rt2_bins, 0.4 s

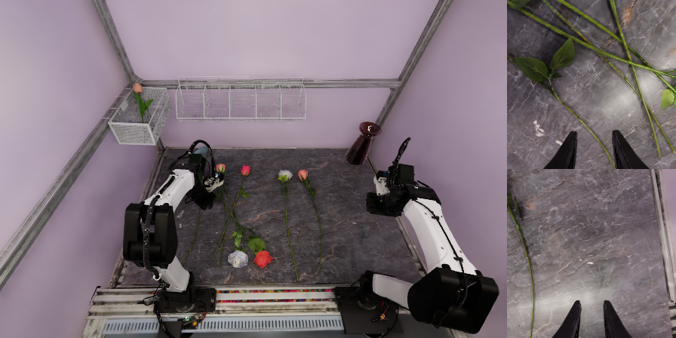R 260 -362 173, 40 -8 -91, -18 -98 1, 24. L 319 260 111, 14 -11 -98, -62 -78 -1, 34. Camera -154 86 866, 66 -2 -75, -1 -100 1

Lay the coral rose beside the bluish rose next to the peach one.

0 128 128 128 128 128 128 188 118 110 128 124 126 70 160
